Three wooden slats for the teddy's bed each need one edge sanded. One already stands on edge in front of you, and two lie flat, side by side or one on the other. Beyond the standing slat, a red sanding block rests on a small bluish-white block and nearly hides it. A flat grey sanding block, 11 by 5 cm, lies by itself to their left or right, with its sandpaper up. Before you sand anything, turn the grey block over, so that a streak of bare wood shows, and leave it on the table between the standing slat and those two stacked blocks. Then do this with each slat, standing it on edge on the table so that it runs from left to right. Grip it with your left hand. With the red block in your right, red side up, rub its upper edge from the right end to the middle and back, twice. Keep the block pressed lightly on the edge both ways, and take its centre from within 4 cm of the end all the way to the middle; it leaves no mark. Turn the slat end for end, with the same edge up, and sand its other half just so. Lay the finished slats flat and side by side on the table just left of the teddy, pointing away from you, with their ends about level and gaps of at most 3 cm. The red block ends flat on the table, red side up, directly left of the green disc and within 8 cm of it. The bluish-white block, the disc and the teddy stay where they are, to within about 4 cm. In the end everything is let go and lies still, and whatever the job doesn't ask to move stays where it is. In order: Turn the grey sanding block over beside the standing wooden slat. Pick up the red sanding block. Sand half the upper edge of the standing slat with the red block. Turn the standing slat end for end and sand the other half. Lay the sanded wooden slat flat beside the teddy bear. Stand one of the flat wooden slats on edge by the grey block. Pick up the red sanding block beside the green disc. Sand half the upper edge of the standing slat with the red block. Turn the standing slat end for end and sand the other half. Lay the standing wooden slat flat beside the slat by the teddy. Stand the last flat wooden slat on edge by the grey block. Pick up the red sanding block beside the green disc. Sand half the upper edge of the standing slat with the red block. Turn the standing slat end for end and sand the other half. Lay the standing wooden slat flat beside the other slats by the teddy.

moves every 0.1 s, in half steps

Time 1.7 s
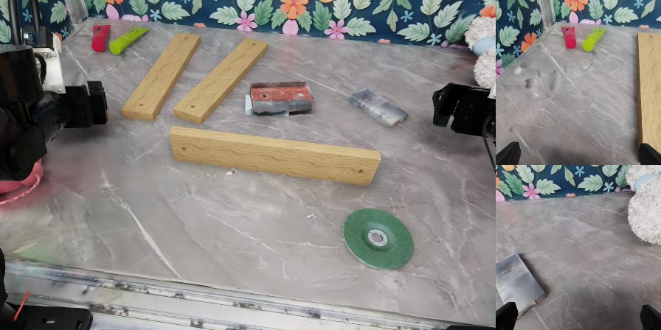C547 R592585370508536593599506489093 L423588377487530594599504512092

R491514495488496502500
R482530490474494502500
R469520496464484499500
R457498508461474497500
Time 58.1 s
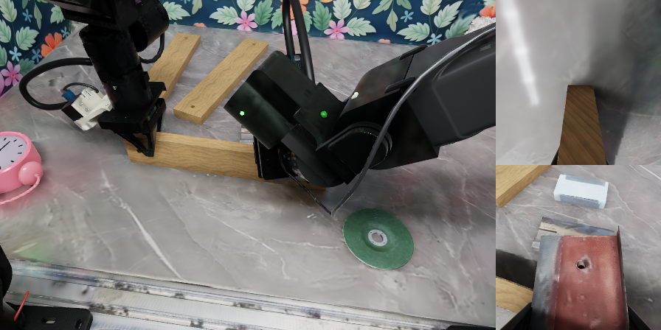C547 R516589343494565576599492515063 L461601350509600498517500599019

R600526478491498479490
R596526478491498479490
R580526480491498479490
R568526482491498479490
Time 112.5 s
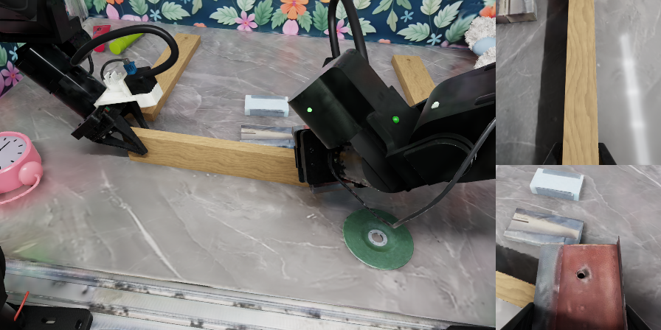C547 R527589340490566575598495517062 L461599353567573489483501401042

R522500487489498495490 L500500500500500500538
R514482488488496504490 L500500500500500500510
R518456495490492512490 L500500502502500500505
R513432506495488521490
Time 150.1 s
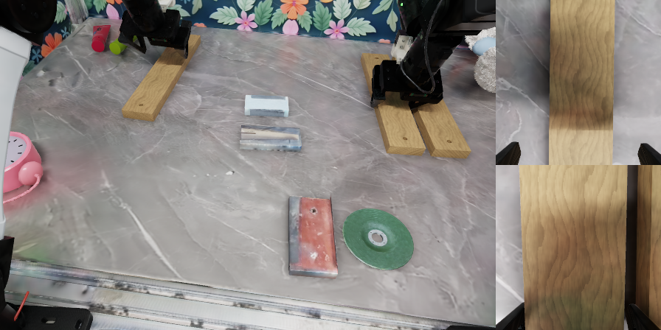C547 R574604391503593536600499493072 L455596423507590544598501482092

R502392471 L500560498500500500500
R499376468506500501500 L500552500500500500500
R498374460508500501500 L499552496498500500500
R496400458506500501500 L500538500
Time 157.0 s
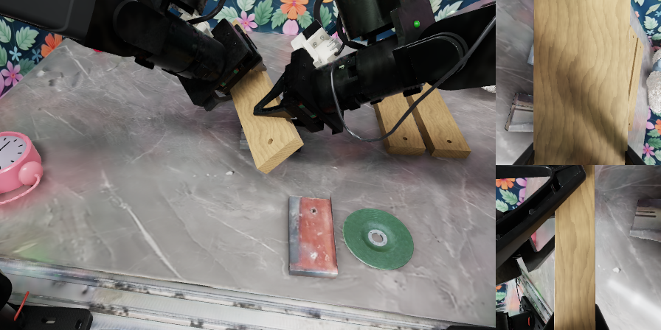C547 R504575343428562532568571518019 L500576365552564557569429517062

R500498500498500500482
R500498500500500500482
L500500500498500500523
L502500500498500500523
L502500500498500502521
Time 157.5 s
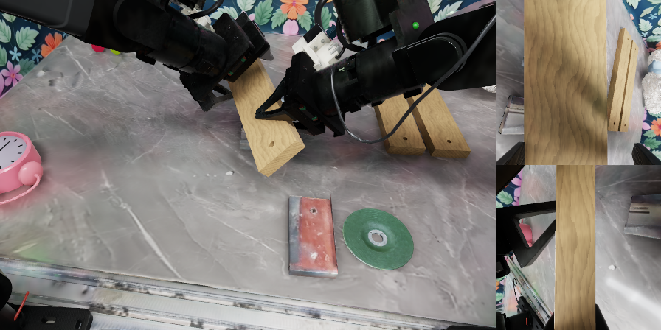C547 R505576343429564531570570516019 L501574366552562558568428516083

R497488505 L495516493497502505500
R494488503 L495516495497500505500
R494486503 L495516493497502505500
R494488503 L482516476491502507509
R494488503 L470516460484502512509
R494488501503498504490 L457480437485508508505
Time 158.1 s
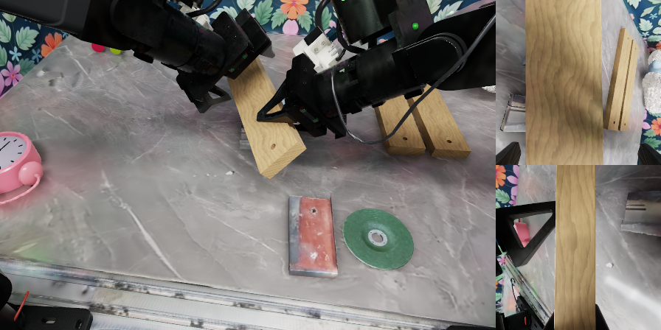C547 R506577343430565530571569515019 L500572365552563558568429516092

R494488499503496506490 L446448419489514506500
R497494496504486499490 L438436418499528504470
R501500492507478495490 L429450425503540510470
R505508495518462483490 L419496441509556521484
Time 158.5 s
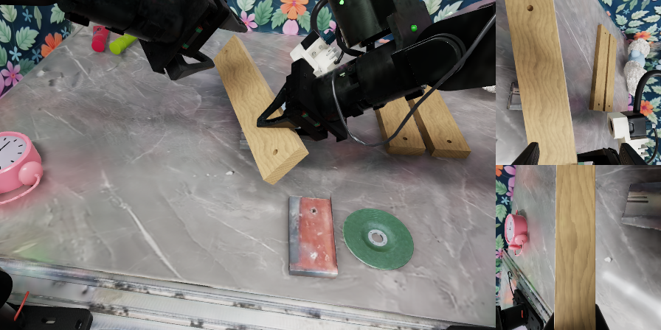C547 R506578340430567526571567519019 L491556358560557557567426503063

R508508501529448478490 L418532447512570531500
R511504507538436472490 L418550451517580536500
R513502506544428471490 L422552447521586535500
R512504502546422469490 L425542444523592533500
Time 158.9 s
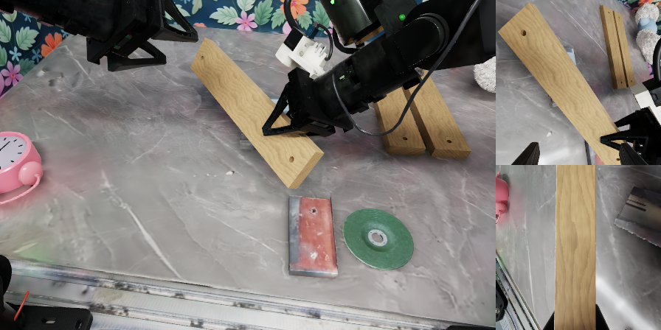C547 R508581341435574518571551548019 L475558357565560546575440473063

R514508498546418467490 L430534447525594531500
R514512498546416465490 L432528449526596529500
R516512498545416463490 L434526445526596527500
R514512502546418465490 L436522445528598526500
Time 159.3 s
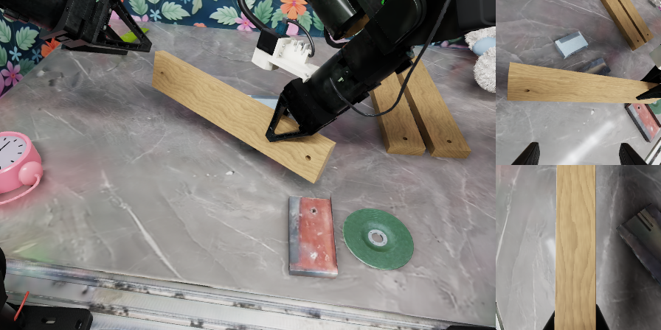C547 R510584342443582511552526581019 L461559359568566532567463435063

R513510506548420467490 L436518445528600524500
R507518507541432474490 L436514450532600524500
R501524504535440479490 L437512456533600521500
R500538498522458487490 L454520458531594518500
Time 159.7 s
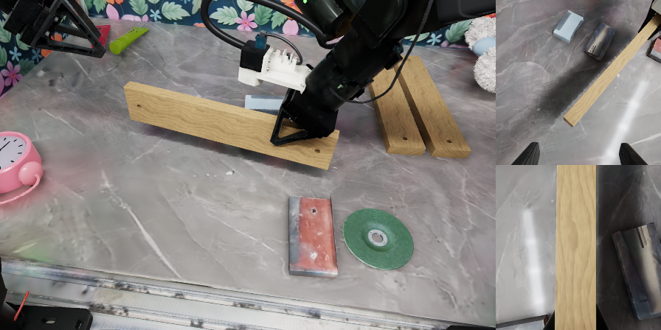C547 R512587344451587510525503597019 L449558361567572520535493407063

R499546494513472492490 L468532460524586515500
R501548494506484497490 L499554454509572507500
R503552492500492498490 L517568451496562503500
R501544490 L533574447486550498500
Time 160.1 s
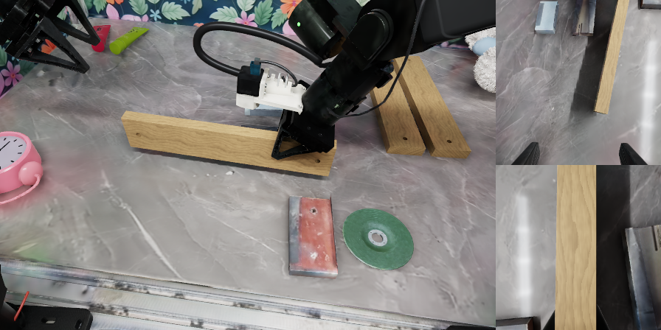C547 R512594343454588510517498599019 L447564362565575509502511401063

R499536490496498501490 L540576444479542495500
R499524492 L536564444475532493500
R497518490 L527550450475522493500
R499512490 L518532455477512493500
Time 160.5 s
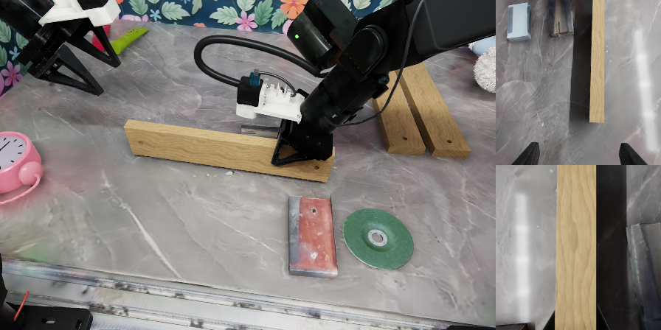C547 R512597344454588510516497599019 L451572360565576499486511402063

R499510490494500501490 L516524453475508493500
R498510488494500501490 L514520454475504493500
R500510488494500501490 L513518452473502494500
R498508488494500501490 L511518452471502494500
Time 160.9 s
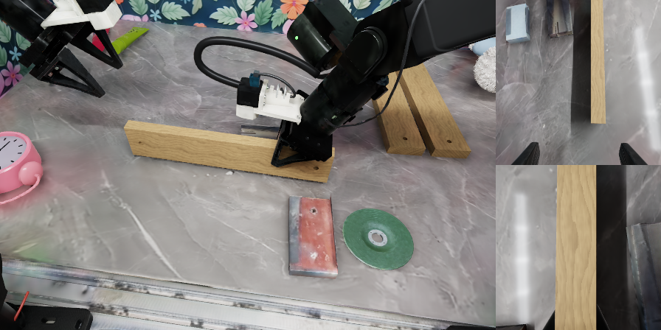C547 R512598343454588510516497599019 L451572360565576499484513402063

R500508488494500501490 L511518452471502494500
R499506490494500501490 L512512456473502494500
R499504492 L509506462477500495500
R497502494 L506498471483500496500
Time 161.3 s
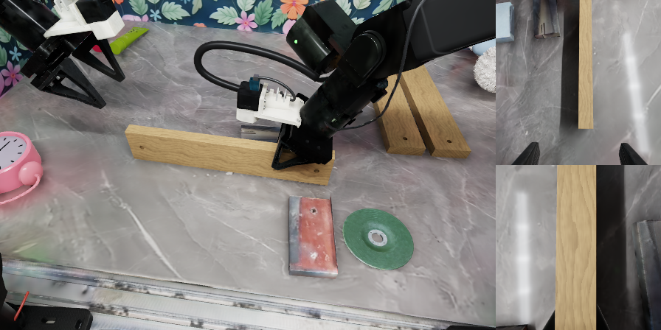C547 R513599343455589509516498599019 L452575357566575493483505402063

R497498494 L505494481490498497500
R497498494 L505496489493498497500
R499498496 L503496495
L502496500
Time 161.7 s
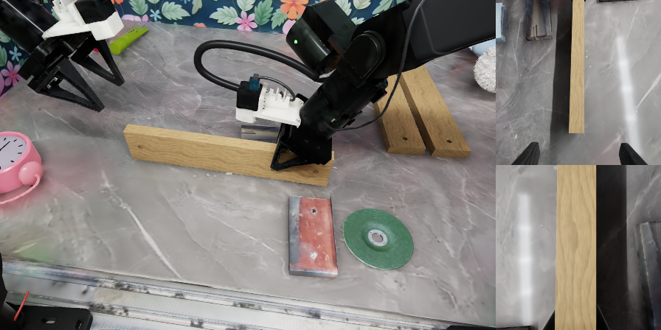C547 R512599342454588508516499599019 L452575354566574489483500401063

hold
L500498502
L501498504
L500498502
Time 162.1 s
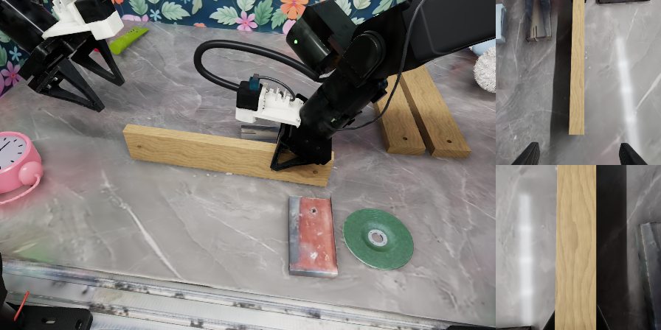C547 R512599342453588508516499599019 L453575354567574489483500401063

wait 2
R500502502
R500506502
R500508502
R500512502
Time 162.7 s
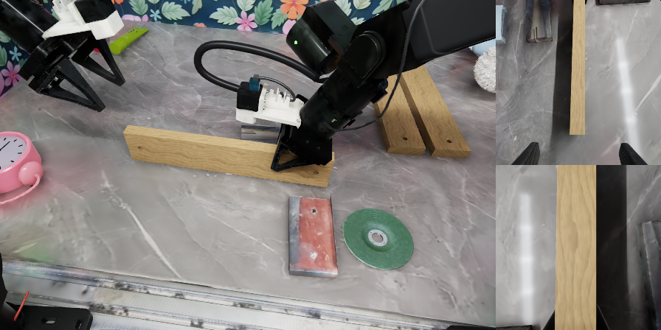C547 R512599342454588508516500599019 L453574354567573489483500401063

R500512502500500500532
R498510502500500500532
R502510502500500500527
R512516500499502494500
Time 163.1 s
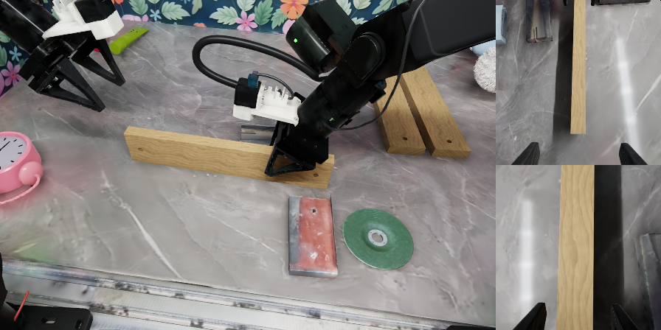C547 R510598342449586508515500599050 L453575354567573489483500401063

R516518498499502490500
R520520497498504488500
R520520497498504488500
R527510488494504485500 L501502504
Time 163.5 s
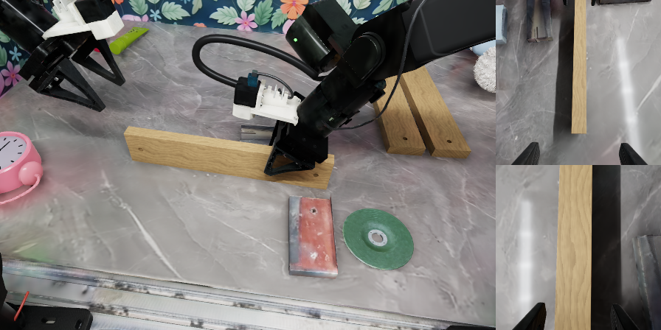C547 R510598343450586508515499599050 L453575354567573489483501401063

R531500479490502483500 L499504504504500501500
R523456493496506488500 L499510504
R508410515510510497500 L499516504
R500380526525526505529 L499520504
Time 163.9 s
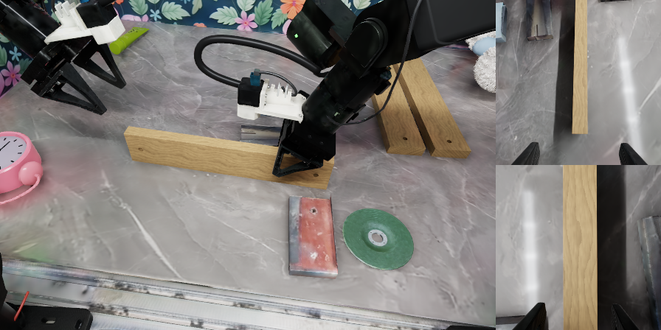C547 R513597341456589505517502599050 L453576354567573490483501401063

R501374522534542509529 L499522504
R516416488528566510516 L498526502
R531458465522586511500 L498528502
R544492453518600512500 L498526502
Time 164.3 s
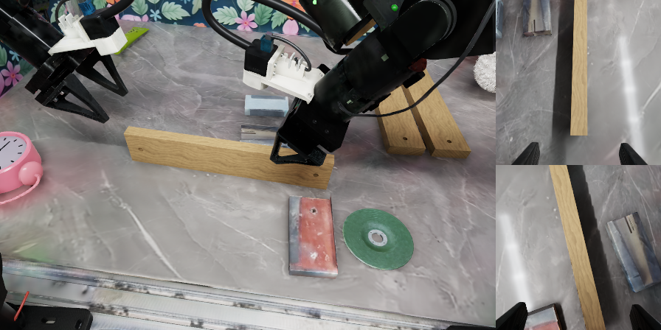C547 R515583336458585531543489590078 L453580354567574490483502401063

R545494461522608515500 L498524502498500500500
R544484467527612520500 L498520502
R546480469531614522500 L498518500
R544476467532612524500 L498516500
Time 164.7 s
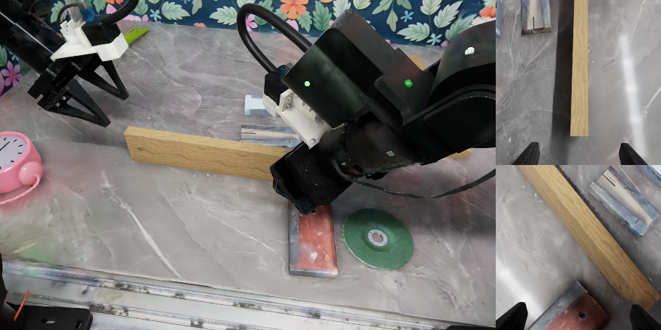C547 R518585325474581553577485562078 L453581354567574491483503401063

R548480465531612522500 L498514500
R539488462528608528500 L498512500
R525492464527604533500 L500512500
R518504467525588535500 L500512500
